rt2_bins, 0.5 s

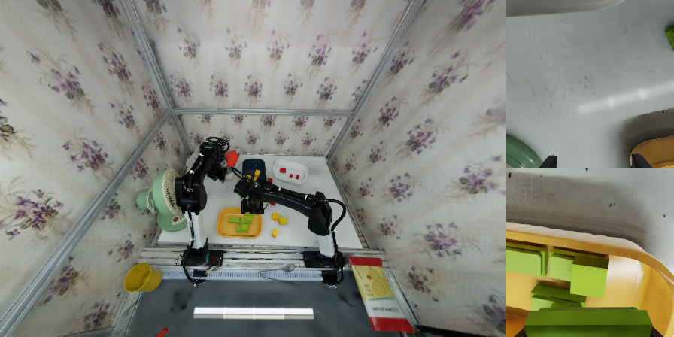R 198 67 108, 4 12 -99, 9 -99 -12, 62. L 374 256 155, 0 -1 -100, -28 -96 1, 43. Camera -148 66 854, 66 -1 -75, 1 -100 2

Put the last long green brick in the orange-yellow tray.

0 123 181 109 130 131 114 191 128 128 128 128 128 128 133
